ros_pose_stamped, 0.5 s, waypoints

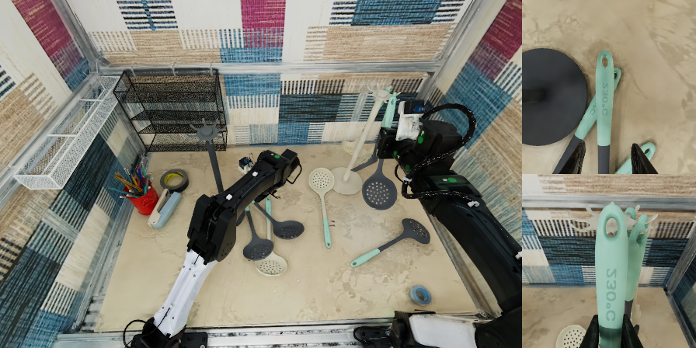R 448 -298 352, 97 -1 -23, -1 -100 1, 17. L 444 74 84, 34 38 -86, 68 -73 -5, 38. Camera -47 57 795, 63 -1 -78, -3 -100 -1
right_pose: {position: {x: 0.4482, y: -0.2975, z: 0.3524}, orientation: {x: 0.785, y: -0.001, z: 0.619, w: 0.006}}
right_gripper: {position: 0.0165}
left_pose: {position: {x: 0.4444, y: 0.0741, z: 0.0840}, orientation: {x: -0.900, y: -0.346, z: -0.236, w: 0.119}}
left_gripper: {position: 0.0382}

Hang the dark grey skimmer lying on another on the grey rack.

right_pose: {position: {x: 0.4727, y: -0.2970, z: 0.3380}, orientation: {x: 0.780, y: -0.003, z: 0.626, w: 0.002}}
right_gripper: {position: 0.0000}
left_pose: {position: {x: 0.4564, y: 0.0800, z: 0.0614}, orientation: {x: -0.913, y: -0.341, z: -0.211, w: 0.070}}
left_gripper: {position: 0.0386}
